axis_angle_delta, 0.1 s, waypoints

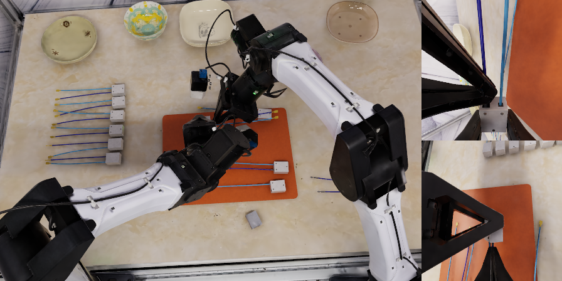R 356 26 105, -26 57 -78, 96 9 -26, 1. L 343 67 96, 82 8 -56, -56 -6 -83, 24. Camera 6 12 853, 37 4 -93, 1 -100 -4

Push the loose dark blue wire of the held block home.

right position: 0.1 -0.3 -0.4; rotation: 0.58 0.42 -0.70 0.2; gripper: 0.0
left position: -0.1 0.7 -0.2; rotation: 0.81 -0.01 0.58 1.7; gripper: 0.0
